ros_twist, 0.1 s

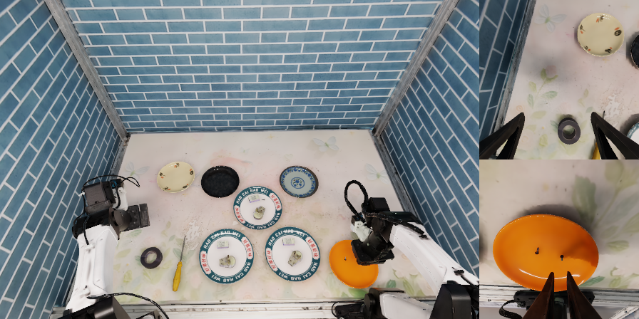R 145 -322 46, -6 1 -100, 1 -100 -1, 16. L 319 388 144, 49 7 -87, 13 -99 -1, 93. Camera -78 74 899, 61 -5 -79, -10 -99 -1

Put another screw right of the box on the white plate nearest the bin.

right_twist: {linear: {x: 0.005, y: -0.003, z: 0.004}, angular: {x: -0.01, y: 0.00, z: 0.02}}
right_gripper: {position: 0.017}
left_twist: {linear: {x: 0.000, y: 0.000, z: 0.000}, angular: {x: 0.00, y: 0.00, z: 0.00}}
left_gripper: {position: 0.093}
